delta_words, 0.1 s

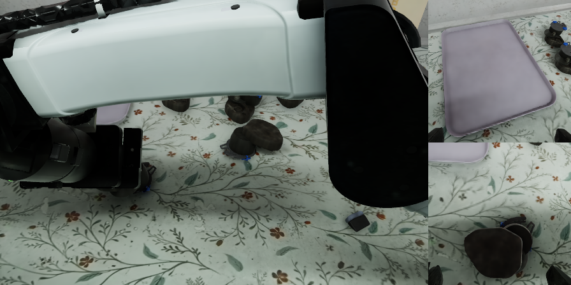R -139 332 343, 5 74 67, 100 -5 -2, 88. L -318 239 465, 29 51 81, 94 0 -33, 92. Camera 413, 2 65 76, 100 -3 0

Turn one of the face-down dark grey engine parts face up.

R left 1 down 37 away 26 tipnear 1 tipright 1 close 4 L tipaway 0
